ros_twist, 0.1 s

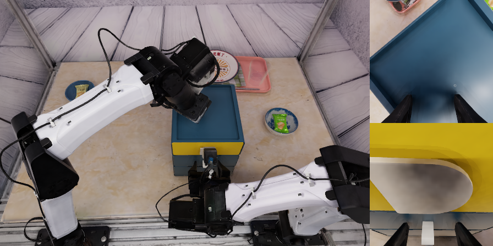R 168 -82 119, 92 -4 -39, -3 -100 3, 58. L 286 -44 234, 36 -28 -89, -62 -78 -1, 53. Camera -117 -8 747, 57 -2 -82, -3 -100 0

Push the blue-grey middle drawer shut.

right_twist: {linear: {x: -0.111, y: -0.004, z: 0.005}, angular: {x: 0.00, y: 0.00, z: 0.00}}
right_gripper: {position: 0.058}
left_twist: {linear: {x: 0.000, y: 0.000, z: 0.000}, angular: {x: 0.00, y: 0.00, z: 0.00}}
left_gripper: {position: 0.053}
